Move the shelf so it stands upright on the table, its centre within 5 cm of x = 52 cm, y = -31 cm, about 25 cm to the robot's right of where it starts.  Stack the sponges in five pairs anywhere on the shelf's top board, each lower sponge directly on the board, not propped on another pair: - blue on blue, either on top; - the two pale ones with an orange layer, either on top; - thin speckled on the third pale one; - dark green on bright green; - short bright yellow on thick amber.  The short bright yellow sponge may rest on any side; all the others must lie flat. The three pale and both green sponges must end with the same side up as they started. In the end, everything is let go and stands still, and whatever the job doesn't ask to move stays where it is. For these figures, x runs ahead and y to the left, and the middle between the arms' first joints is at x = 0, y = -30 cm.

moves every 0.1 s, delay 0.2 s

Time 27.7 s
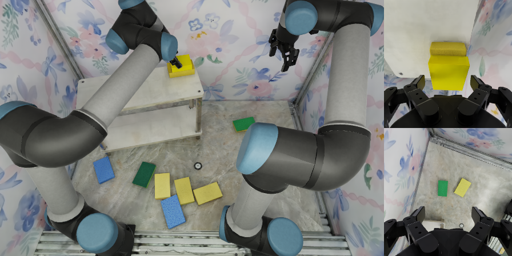C555 R576646427500600500531500405084 L483653444545589510477501597085

L500491500
L500496500
hold
hold
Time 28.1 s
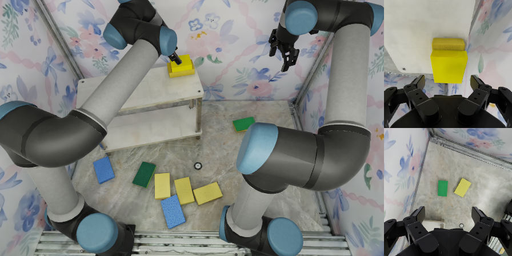C555 R576646427500600500531500405084 L483649444545589510477501597085

L532502508
L592508518
L618512518
L580510509
L525504501
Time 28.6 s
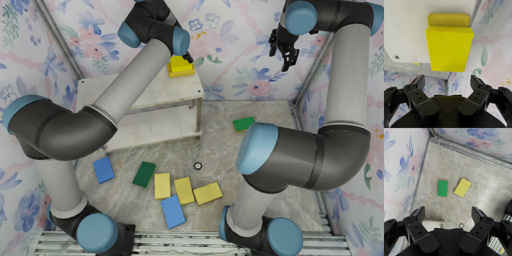C555 R576646427500600500531500405084 L501651448545589510477501597085

hold
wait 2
L509511501499500502500
L532542504496499506500
L563586504493499513500
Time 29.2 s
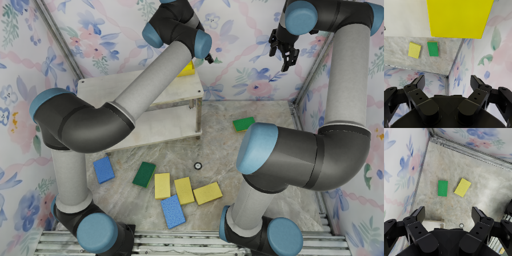C555 R576646427500600500531500405084 L514653449545589510477501597085

L588626498492499519500
L563591495495500514500
L564601486496500515500
L569617476497501517500
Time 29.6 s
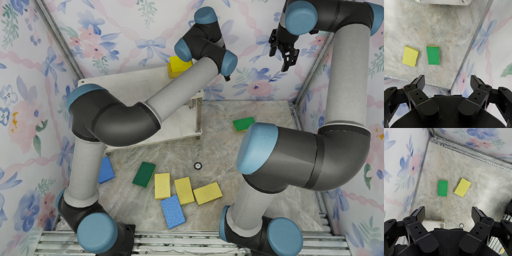C555 R576646427500600500531500405084 L536684449530595503475505597085

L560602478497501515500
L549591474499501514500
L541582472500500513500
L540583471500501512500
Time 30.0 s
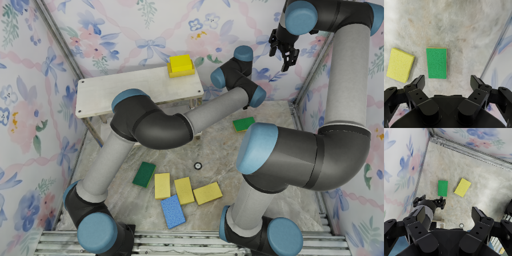C555 R576646427500600500531500405084 L557720442512599500475503597085

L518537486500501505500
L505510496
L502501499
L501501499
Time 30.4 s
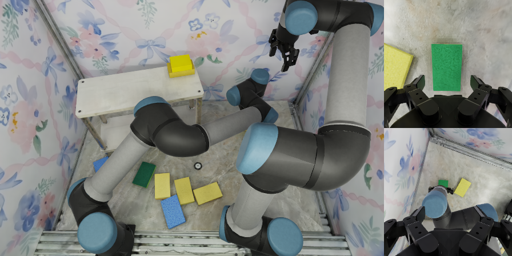C555 R576646427500600500531500405084 L567741434500600500476501597085

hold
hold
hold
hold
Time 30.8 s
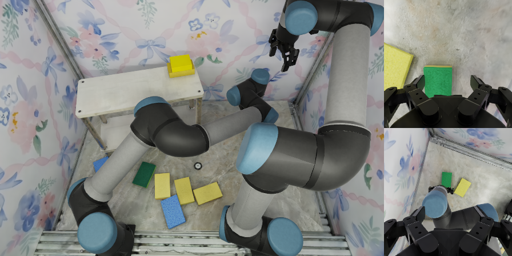C555 R576646427500600500531500405084 L567741434500600500476500597085

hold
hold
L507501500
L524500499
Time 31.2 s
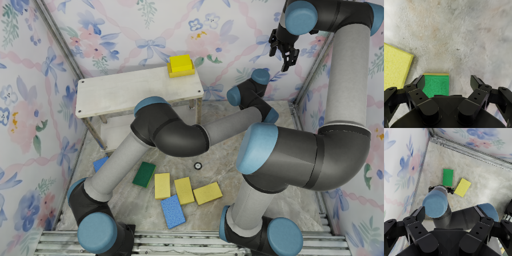C555 R576646427500600500531500405084 L568742434500600500476500597085

L542500498
L552500494500501500500
L548501492500502500500
L534501492
